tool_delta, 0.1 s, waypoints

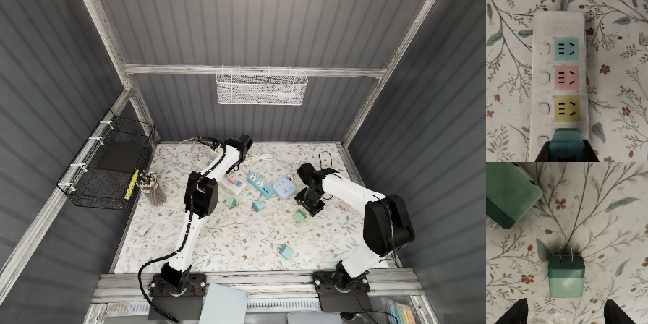R 287 810 391, 1 100 -1, 60 -1 -80, 63. L -86 781 607, -42 83 36, 63 -2 78, 26. Camera 887, 1 78 63, 100 -1 0

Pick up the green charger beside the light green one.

R500499500499499501501 L497494505505503501474
